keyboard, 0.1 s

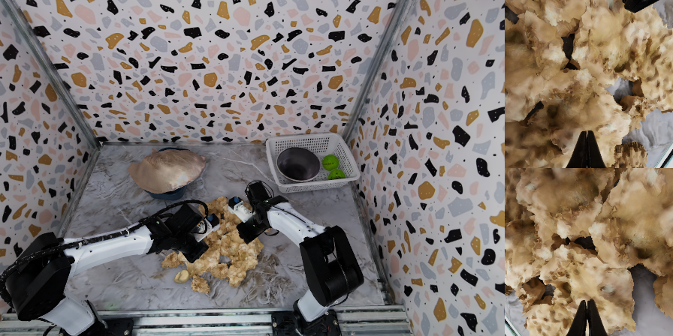R -2 854 397, -42 91 6, 68 27 69, 0. L -129 856 346, 40 90 17, 65 -15 -74, 0. Camera 930, 3 78 63, 100 -4 0

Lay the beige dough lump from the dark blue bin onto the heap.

R> a1 r2 w1 L> a11 r8 w7 k1 q1 l1 z40
